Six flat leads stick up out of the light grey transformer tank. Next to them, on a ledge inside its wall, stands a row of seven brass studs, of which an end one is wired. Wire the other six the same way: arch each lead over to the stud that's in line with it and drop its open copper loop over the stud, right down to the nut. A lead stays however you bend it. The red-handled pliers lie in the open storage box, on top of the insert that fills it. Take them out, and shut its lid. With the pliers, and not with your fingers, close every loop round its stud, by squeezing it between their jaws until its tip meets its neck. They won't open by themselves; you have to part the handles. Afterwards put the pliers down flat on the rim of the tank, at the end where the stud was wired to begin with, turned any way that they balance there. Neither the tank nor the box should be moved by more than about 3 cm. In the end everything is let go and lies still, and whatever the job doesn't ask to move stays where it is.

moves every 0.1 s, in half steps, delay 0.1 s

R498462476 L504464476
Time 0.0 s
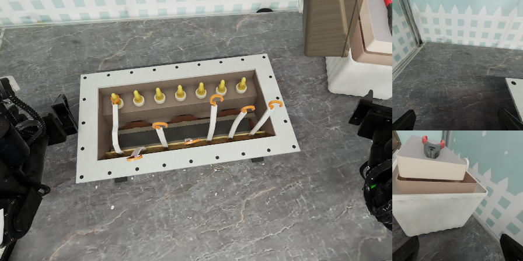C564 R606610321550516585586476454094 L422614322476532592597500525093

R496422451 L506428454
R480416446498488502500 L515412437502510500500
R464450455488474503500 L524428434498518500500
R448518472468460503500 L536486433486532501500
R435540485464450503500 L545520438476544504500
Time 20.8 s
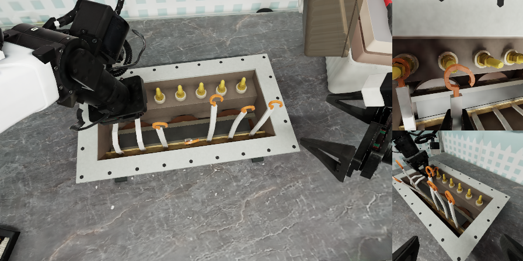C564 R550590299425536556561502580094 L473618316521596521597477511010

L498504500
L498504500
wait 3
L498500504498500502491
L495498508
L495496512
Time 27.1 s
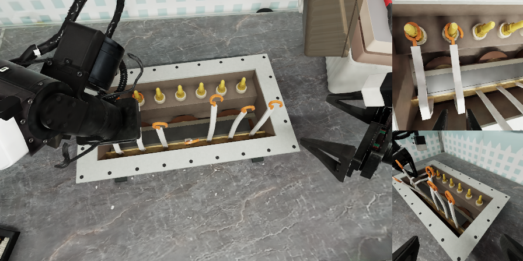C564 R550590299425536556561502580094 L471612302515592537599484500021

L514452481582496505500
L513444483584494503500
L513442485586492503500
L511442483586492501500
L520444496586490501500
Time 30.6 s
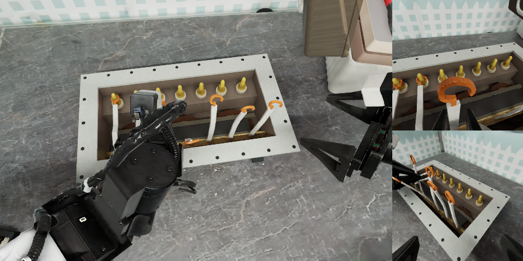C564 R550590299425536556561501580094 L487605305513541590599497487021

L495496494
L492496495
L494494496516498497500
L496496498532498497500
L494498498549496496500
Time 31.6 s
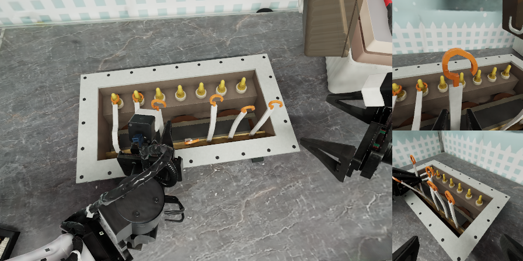C564 R550590299425536556561501580094 L487604306513516598599495487021

L493494493506498502500
L493504493
L493508493
L496508496
L498506498
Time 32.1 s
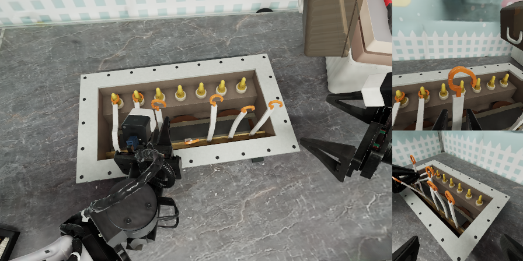C564 R550590299425536556561501580094 L486603306512513598599496488021

L500506498
L500506498
L500506498
L500504500
L500504500
L500504500
hold
L500504500
hold
hold
hold
L500504500
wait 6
L502500504502500502500
L503500508504500504500
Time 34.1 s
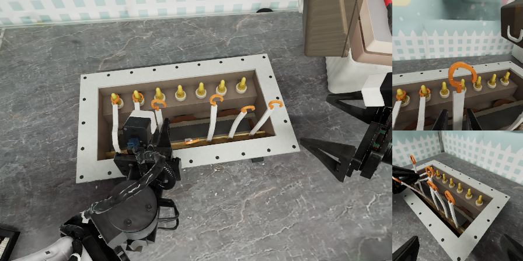C564 R550590299425536556561501580094 L486603305512514598599497488021

L505498508504500502478
L505488506506502501478
L506480504508502497491
L506480504508502497491
L506480504506500497491
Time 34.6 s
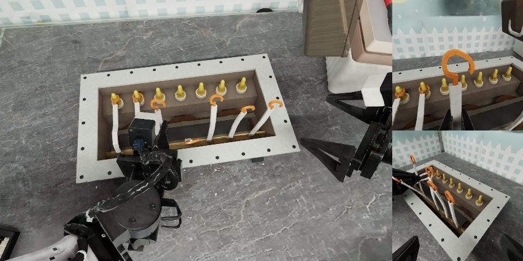C564 R550590299425536556561501580094 L486606306512515598599500488010

L501494510488500497491
L499508516470500499491
L493530515452500502491
L487548513438500503491
L487552507434500500491
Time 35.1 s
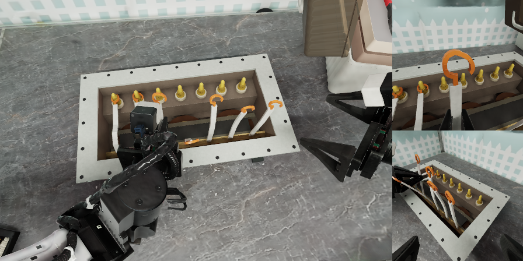C564 R550590299425536556561501580094 L486606309512529595599498487010

L486556503432500500491
L484558495432500498491
L483558489432498498491
L483558485430498496491
L484560481430498496491
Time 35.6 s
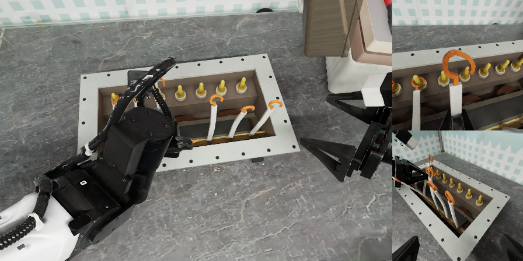C564 R550590299425536556561501580094 L486609314514556581599490490010

L484562479430498498491
L484562477430498498491
L484560473428496498491
L485560469428496498491
L485558465428496496491
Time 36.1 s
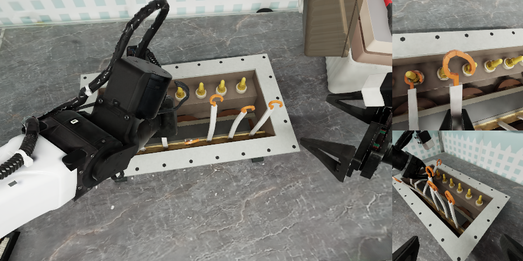C564 R550590299425536556561501580094 L485613318516578560598483496010

L485556461428496496491
L485554459428496496491
L486552455428496496491
L486550451428496496491
L486546449428496496491
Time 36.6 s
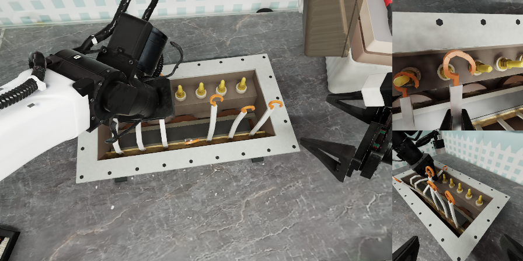C564 R550590299425536556561501580094 L484617320520592535597478503010

L489538445442496499491
L489530443456496502491
L491508461476496500491
L497492486490496497491
L497492486490496497491
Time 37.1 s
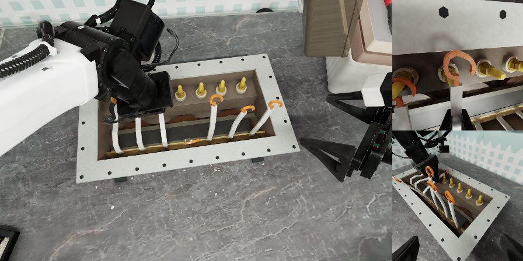C564 R550590299425536556561501580094 L484619321522595524597476507010

L495494484490496499491
L495494484490496499491
L495494484490496499491
L495494484488496499491
L495494484490496499491
L495496486490496499491
L495500490492496499491
L495502490494496499491
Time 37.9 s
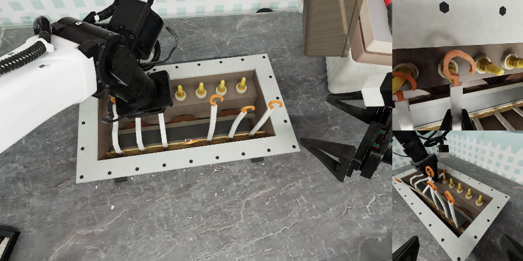C564 R550590299425536556561501580094 L484618319522595521597475508010

L495502494
L496504496
L496504496
L496504496
L496502496
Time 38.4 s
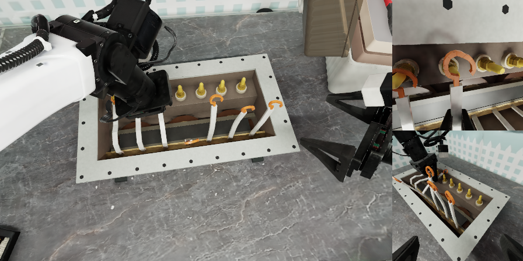C564 R550590299425536556561501580094 L484618319523595520596475510010

L496502498
L498502498
L498502498
L498502498
L498502498
L498502498
L498502498
hold
L498502496
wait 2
L499502492
L499500486496502502491
L500500482
L500498476494502503491
L500498472494502505491
L497496468492500505491
L497498470490500505491
L496498472488500505491
L496500474486500505491
L496502476486502505491
L495502484488502503491
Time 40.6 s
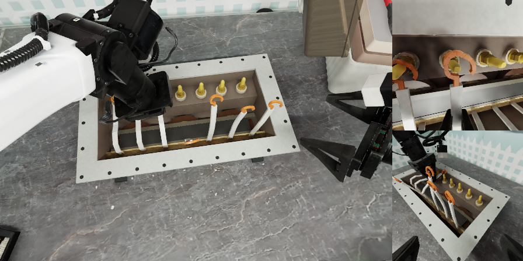C564 R550590299425536556561501580094 L484617317522596517596475512010

L497502492492502503491
L498504496494502503491
L498504500
L498504500
L498506502
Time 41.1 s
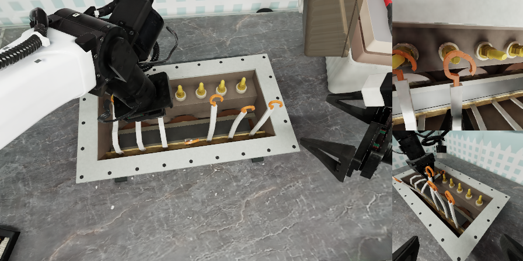C564 R550590299425536556561501580094 L484617315523596514596476512010

L498506502
L498506502
L498506502
L498506502
L500504502
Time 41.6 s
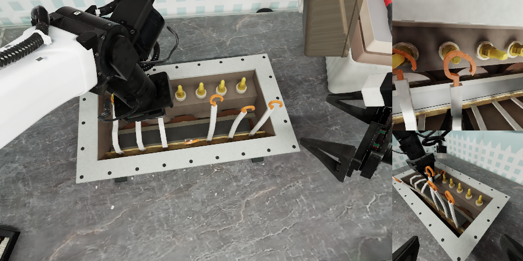C564 R550590299425536556561501580094 L484617315522597513596476512010

L498504502
L498504502
L498504502
L500504502
L500504502
L500504502
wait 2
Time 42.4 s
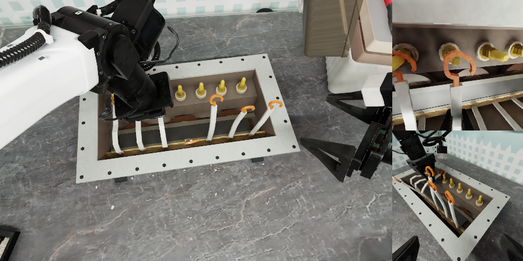C564 R550590299425536556561501580094 L484617316522597513597477512010

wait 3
L496504496494500499491
L497508492490502497491
L499508492486502497491
L499508490486500497491
L499508488484500495491
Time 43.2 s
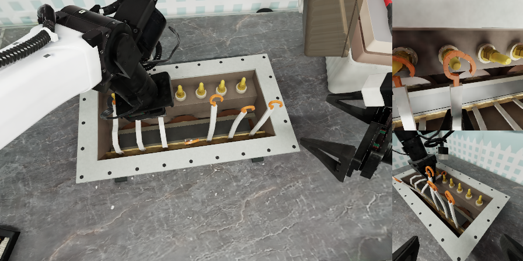C564 R550590299425536556561501580094 L484618317521597511597478511010

L499506486484500495491
L499508484482500495491
L499510484482498495491
L499510484482498495491
L499510484482498495491
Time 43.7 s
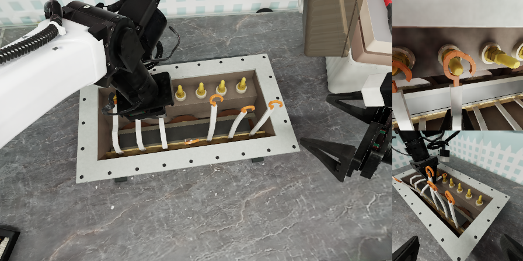C564 R550590299425536556561501580094 L484620316521598506597478512010

L502512482482498495491
L502512482480498494491
L501508486486498495491
L503502492491498493491
L503500492493498493491
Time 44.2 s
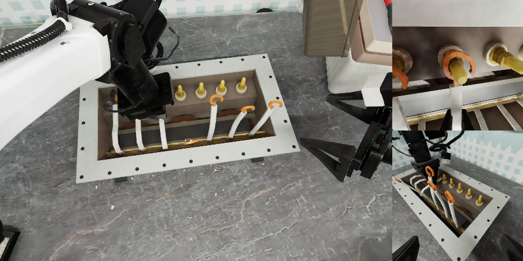C564 R550590299425536556561501580094 L484621316522598501597478513010

L503498492493498493491
L503498492495498494491
L503498492494498496491
L503496492494498496491
L503496492495498494491
L503496492494498496491
L501496494496498496491
L500496496
L500496498
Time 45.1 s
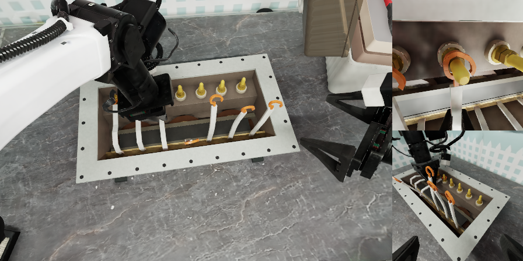C564 R550590299425536556561501580094 L485621315523597499597477513010

hold
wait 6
L503494506500498500519
L509492513500498500519
L499470506514500503515
L497450512534502503500
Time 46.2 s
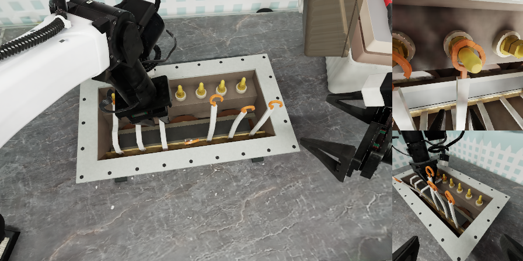C564 R550590299425536556561501580094 L483621313522597494597479515027

L498438502552504504500
L500422498568504508500
L503428490577504513500
L516438497585504511500
L530450505592504508500
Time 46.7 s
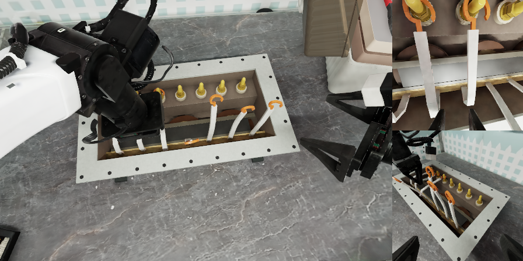C564 R550590299425536556561501580094 L480615301514598516599485505027

L535448511594502506500
L537440515598500502500
L539428517600498498500
L537422513601498496500
L537418509599496494500
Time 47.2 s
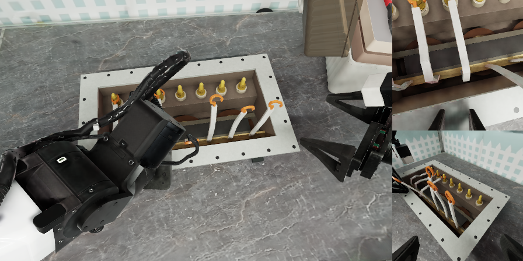C564 R550590299425536556561501580094 L482615290507585553600498490027

L539416509599494492500
L543414510597494490500
L552416520597494488500
L562414529595496488500
L571418540596496486500
